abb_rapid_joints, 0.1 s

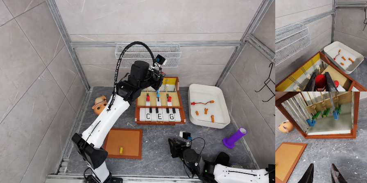R joints 63 70 14 32 32 36, 226 -64 113, 83 44 -33, 32 -88 -36, 31. L joints -31 97 113 -32 10 9, 415 23 445, 72 -64 -27, -68 -73 -9, 17. Camera -102 92 877, 67 7 -73, 8 -100 -2
T_ROB_R: MoveAbsJ [62.9,70.0,14.1,32.1,32.3,36.2], vmax, fine, tool0;
T_ROB_R: g_MoveTo 31.2;
T_ROB_L: MoveAbsJ [-30.8,97.2,113.5,-32.4,10.1,8.9], vmax, fine, tool0;
T_ROB_L: g_MoveTo 16.6;

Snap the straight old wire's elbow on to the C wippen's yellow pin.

T_ROB_R: g_MoveTo 32.2;
T_ROB_L: MoveAbsJ [-30.7,96.3,109.9,-29.4,10.0,8.6], vmax, fine, tool0;
T_ROB_L: g_MoveTo 0.0;
